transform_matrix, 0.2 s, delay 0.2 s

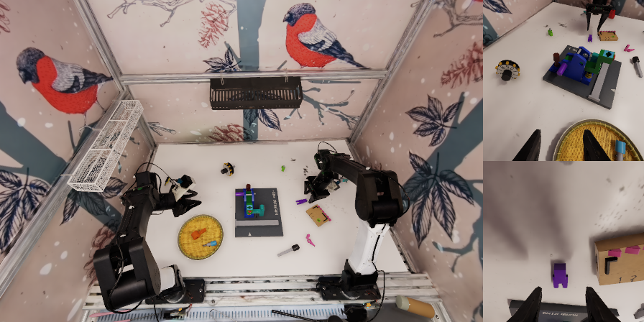R 355 -238 44, -7 26 -96, -97 -24 0, 39. L 278 238 185, 37 -77 -52, -90 -44 1, 40. Camera -119 63 883, 64 0 -77, -2 -100 -1
right matrix: 0.227 -0.971 -0.067 0.355 -0.936 -0.237 0.259 -0.238 -0.268 0.004 -0.964 0.044; gripper: 0.039
left matrix: 0.238 -0.897 0.372 0.278 -0.459 -0.441 -0.771 0.238 0.856 0.013 -0.517 0.185; gripper: 0.040

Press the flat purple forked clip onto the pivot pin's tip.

right matrix: 0.225 -0.973 -0.058 0.358 -0.942 -0.232 0.244 -0.235 -0.250 0.000 -0.968 0.025; gripper: 0.038
left matrix: 0.240 -0.897 0.372 0.279 -0.458 -0.442 -0.771 0.238 0.856 0.014 -0.517 0.185
